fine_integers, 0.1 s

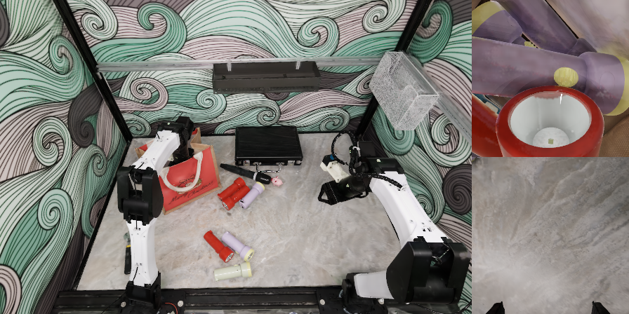R 279 -264 168, 28 29 -92, 37 -91 -18, 58. L 452 250 108, 16 12 -98, 95 -27 12, 34. Camera -161 25 879, 66 2 -75, -1 -100 -3
27875,-26440,16843,-28113,-4944,-4807,5789,45179,24981,10760,24841,18936,3127,3412

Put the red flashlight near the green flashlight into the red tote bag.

27877,-26434,16816,-28110,-4949,-4812,5874,43974,24510,9046,24332,19792,916,1772
